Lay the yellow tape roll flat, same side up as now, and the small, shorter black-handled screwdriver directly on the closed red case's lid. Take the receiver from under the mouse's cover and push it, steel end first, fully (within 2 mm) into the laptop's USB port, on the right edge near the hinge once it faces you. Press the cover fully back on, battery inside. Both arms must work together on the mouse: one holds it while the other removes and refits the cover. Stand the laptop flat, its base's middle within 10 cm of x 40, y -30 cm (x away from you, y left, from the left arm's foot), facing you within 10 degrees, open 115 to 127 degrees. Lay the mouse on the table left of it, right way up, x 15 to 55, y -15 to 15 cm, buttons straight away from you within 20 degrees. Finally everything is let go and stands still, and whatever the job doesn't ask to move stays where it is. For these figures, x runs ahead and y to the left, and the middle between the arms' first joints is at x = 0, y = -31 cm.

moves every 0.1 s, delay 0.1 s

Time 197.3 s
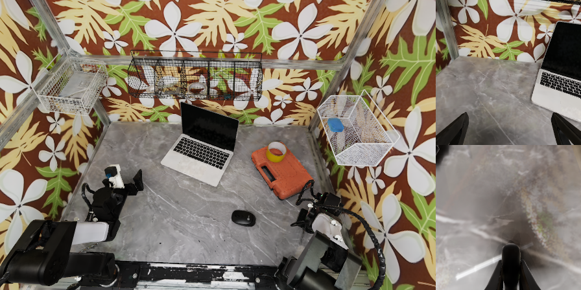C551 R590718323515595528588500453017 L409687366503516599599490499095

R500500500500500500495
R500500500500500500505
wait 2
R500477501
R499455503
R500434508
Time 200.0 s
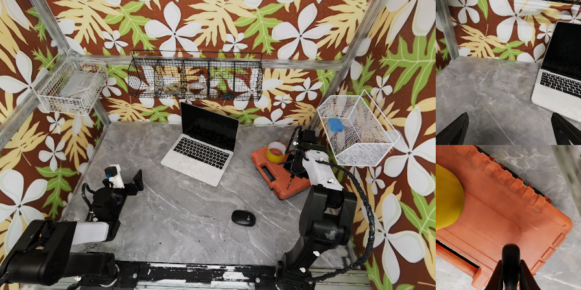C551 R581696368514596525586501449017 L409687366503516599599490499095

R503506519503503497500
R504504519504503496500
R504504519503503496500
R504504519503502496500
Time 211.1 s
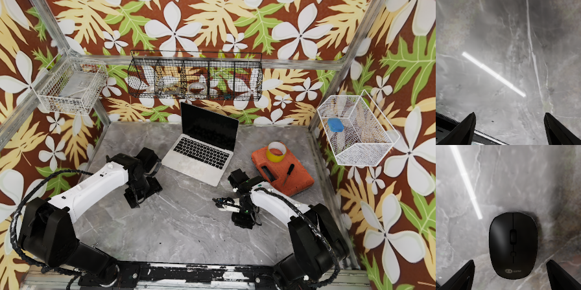C551 R526711326501600499523501597080 L431697338499600499579501562079

R498517502
R498517503
R498517502
R498514502
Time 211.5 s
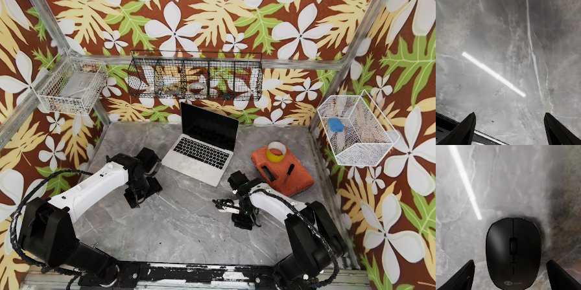C551 R526714327501600499523500597080 L431697338499600499579501562079

R499511501500499500494
R499509501500499500494
R499508501500499500488
R499507501500499499488
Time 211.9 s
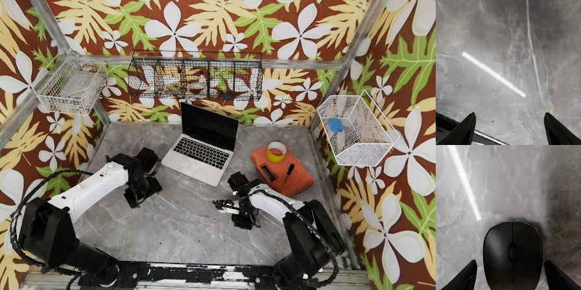C551 R526716327500600500523500597073 L431697338499600499579501562079

R499507501500499499488
R500506500499499499488
R500505499499499499488
R500502500500500500488
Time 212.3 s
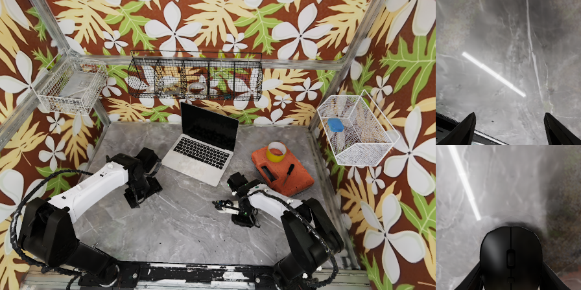C551 R526717327501600500522500597057 L431697338499600499579501562079

R500502500500500500494
R500502499500500499494
R501502499499500499494
R501502498499500499504
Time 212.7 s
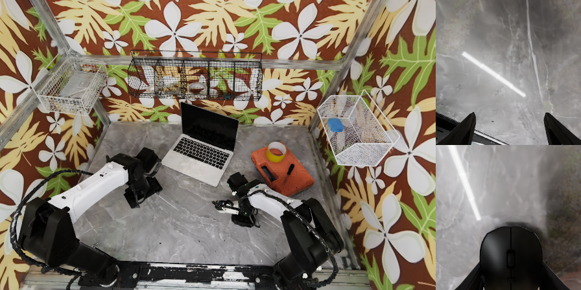C551 R526717327501600500522500598057 L431697338499600499579501562079

R501502499
R501502499
R501502499
R501502499
R501502499
R501502499
R488488499499505500500
R475475500499509500500
R462476501500517500500
R456479504501524500500
R472488501500522500500
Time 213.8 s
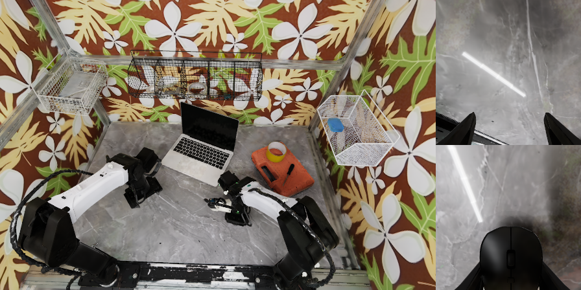C551 R515713328500600501529499596057 L431697338499600499579501562079

R474493500498524499500
R471492501499526499500
R473490504500522500500
R467490504501523501500
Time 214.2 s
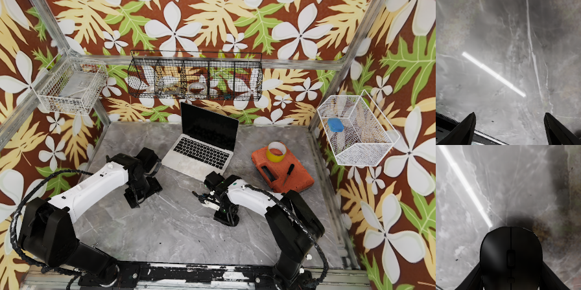C551 R507713327502600498544501590057 L431697338499600499579501562079

R467490504501526500500
R473491504501521500500
R470491503501521501500
R473490503501522500500
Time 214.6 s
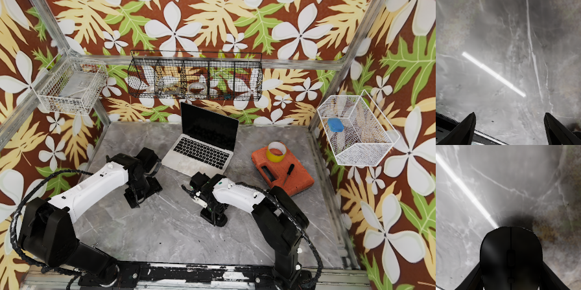C551 R497713328502600499559500581057 L431697338499600499579501562079

R472490504501521500500
R474494504501518501500
R481497503501516500500
R485499503501514500500
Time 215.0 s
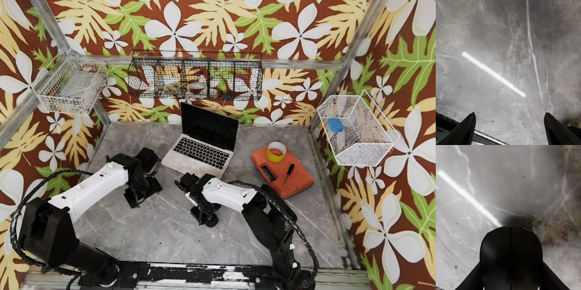C551 R488714328501600499572500570057 L431697338499600499579501562079

R486498504501511500500
R487496504501509501500
R490493506502507501500
R493495505502505501500
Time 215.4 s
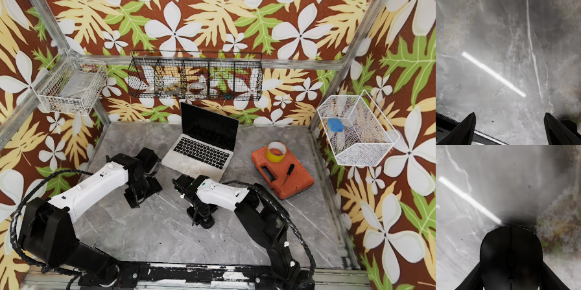C551 R486716328502600498576500565057 L431697338499600499579501562079

R494497505502504501500
R494500505502503502500
R494501506502503502500
R494500505502503502500
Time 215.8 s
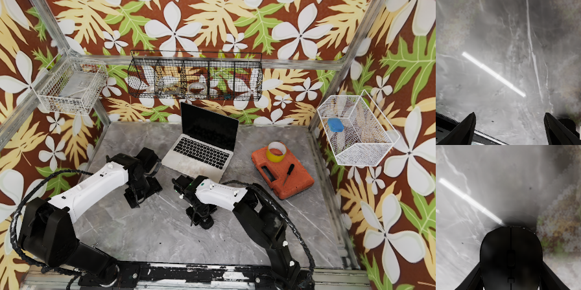C551 R485717328503600497578499563057 L431697338499600499579501562079

R495500504502502501500
R496500504
R496500504
R497500504
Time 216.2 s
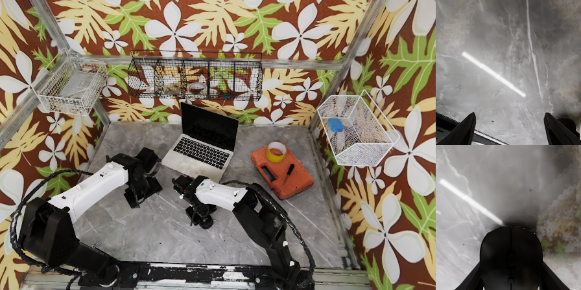C551 R485717328502600498578500563057 L431697338499600499579501562079

R497500504
R497500504
R497500504
R497500503
R498499503
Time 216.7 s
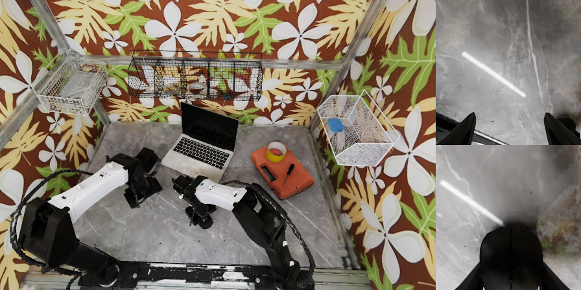C551 R484717328502600498578500562057 L431697338499600499579501562079

R499499502
R499499502
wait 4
R501499501500500500520
R501499501500500500520
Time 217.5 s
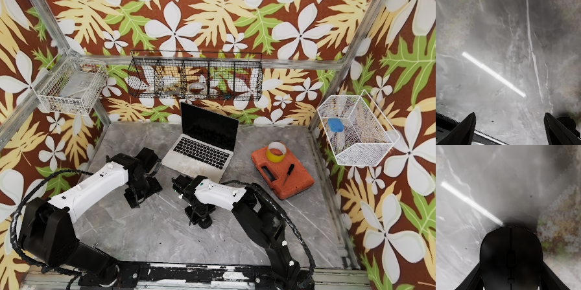C551 R484717329502600498579500562059 L431697338499600499579501562079

R501499500500500500514
R501497500
R501497500
R501497500
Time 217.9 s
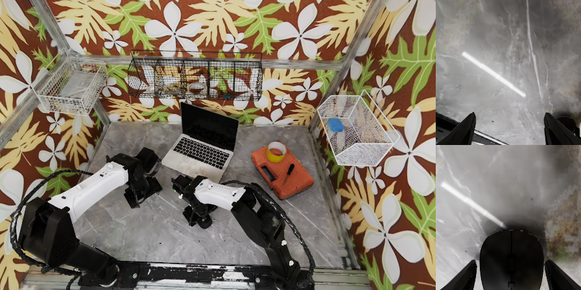C551 R483718329501600499579500562076 L431697338499600499579501562079

R502482501
R503468501
R504454501
R505457500
R517459501501499503500
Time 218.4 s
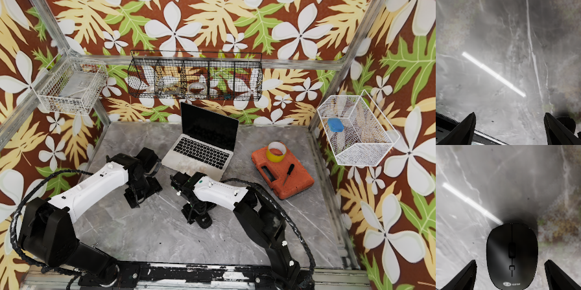C551 R482711330501600499579500562076 L431697338499600499579501562079

R530464502501499505500
R539464505502498506500
R532473502501498505500
R530477501502496506500 L512501498
